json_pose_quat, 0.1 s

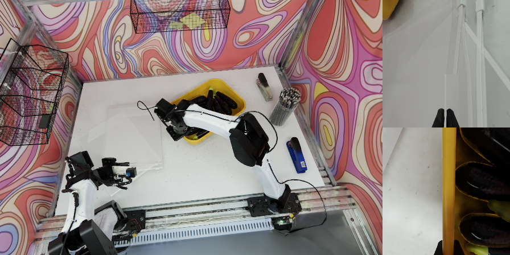R 331 37 64, 25 3 -97, 50 -86 10, 10. L 210 275 58, 53 -49 -69, -79 0 -61, 1. Camera -114 14 865, 50 -3 -86, -10 -99 -3
{"right": {"position": [0.331, 0.037, 0.064], "rotation": [0.019, 0.955, 0.267, 0.127], "gripper": 0.010}, "left": {"position": [0.210, 0.275, 0.058], "rotation": [0.051, -0.592, 0.704, -0.388], "gripper": 0.001}}

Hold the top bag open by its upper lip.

{"right": {"gripper": 0.000}, "left": {"position": [0.209, 0.275, 0.057], "rotation": [0.051, -0.593, 0.704, -0.387], "gripper": 0.000}}
